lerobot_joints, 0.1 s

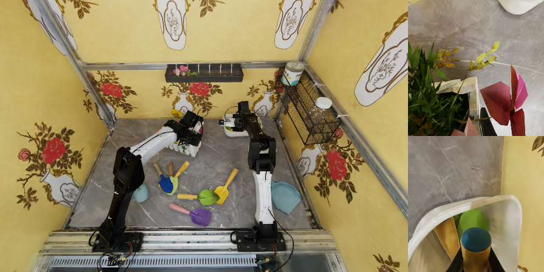R joints 2 143 127 -37 -11 -86, 629 -250 71, 58 20 -79, 81 -2 59, 24. L joints -37 130 120 -48 -1 -6, 463 -25 125, 43 -28 -86, -51 -86 3, 6. Camera -126 -79 862, 64 1 -77, 0 -100 -2
{"right_j1.pos": 1.7, "right_j2.pos": 142.9, "right_j3.pos": 126.9, "right_j4.pos": -36.8, "right_j5.pos": -10.7, "right_j6.pos": -86.3, "right_grip.pos": 26, "left_j1.pos": -37.0, "left_j2.pos": 130.1, "left_j3.pos": 119.5, "left_j4.pos": -48.3, "left_j5.pos": -0.8, "left_j6.pos": -5.7, "left_grip.pos": 6}

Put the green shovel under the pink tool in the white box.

{"right_j1.pos": 2.0, "right_j2.pos": 143.9, "right_j3.pos": 124.2, "right_j4.pos": -32.4, "right_j5.pos": -9.5, "right_j6.pos": -87.4, "right_grip.pos": 0, "left_j1.pos": -39.6, "left_j2.pos": 137.3, "left_j3.pos": 127.0, "left_j4.pos": -50.8, "left_j5.pos": -3.9, "left_j6.pos": -9.1, "left_grip.pos": 0}
